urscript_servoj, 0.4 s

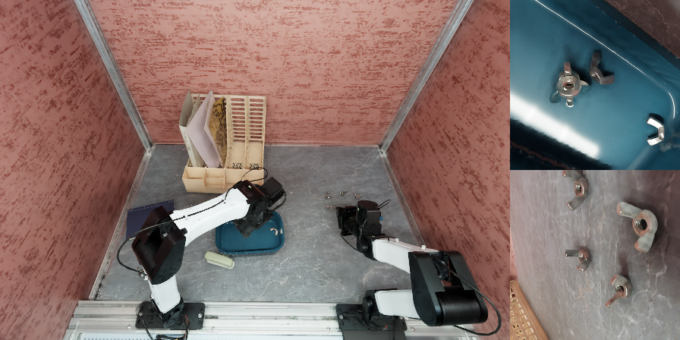R joints 4 77 20 21 -6 86, 338 -266 68, 79 15 -59, -58 -11 -81, 13. L joints -48 101 80 -60 -9 -86, 259 55 117, 22 0 -98, 61 -78 14, 65. Camera -135 51 896, 63 0 -78, 1 -100 0
servoj([0.0654, 1.3524, 0.3496, 0.3718, -0.1111, 1.5043]) # right
rq_move(218) # right
servoj([-0.8389, 1.7702, 1.4030, -1.0552, -0.1643, -1.5070]) # left
rq_move(69) # left

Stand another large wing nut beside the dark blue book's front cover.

rq_move(215) # right
servoj([-0.8378, 1.8160, 1.3734, -1.0642, -0.1929, -1.5641]) # left
